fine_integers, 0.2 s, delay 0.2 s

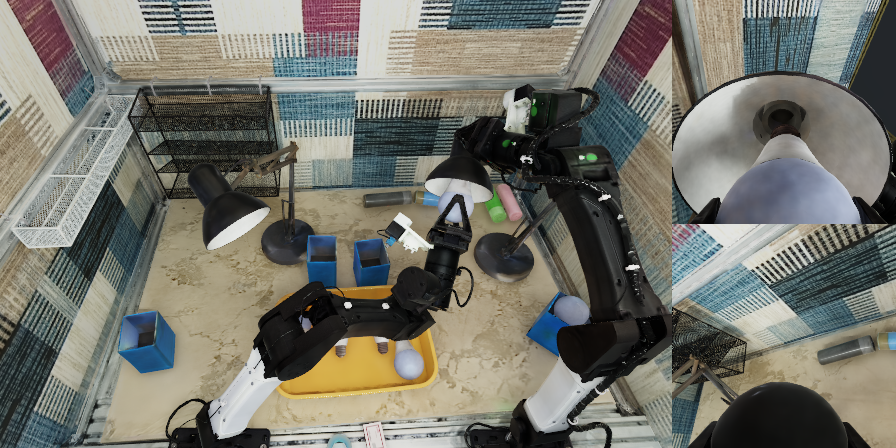R 458 -192 417, 80 41 -44, 8 -80 -60, 59. L 344 -153 350, 83 -25 49, -49 10 87, 65. Camera -163 71 886, 65 0 -76, 1 -100 0
45791,-19186,41712,-22371,2901,-11604,5875,34375,-15280,35022,9219,6520,11910,6478

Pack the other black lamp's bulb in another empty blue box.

45725,-19201,41511,-22262,3252,-11418,8000,30344,-12898,32977,11261,5906,12005,5360
